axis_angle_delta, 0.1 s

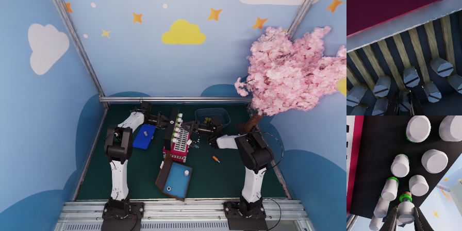R 392 -1 196, 23 97 1, -39 8 92, 24. L 407 61 196, -13 -99 -11, 94 -16 32, 16. Camera -131 65 903, 65 -1 -76, -1 -100 1

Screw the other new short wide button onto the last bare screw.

right position: 0.1 0.4 0.0; rotation: -0.06 -0.96 0.26 0.3; gripper: 0.0
left position: 0.0 -0.2 0.1; rotation: -0.16 -0.84 -0.52 0.8; gripper: 0.9
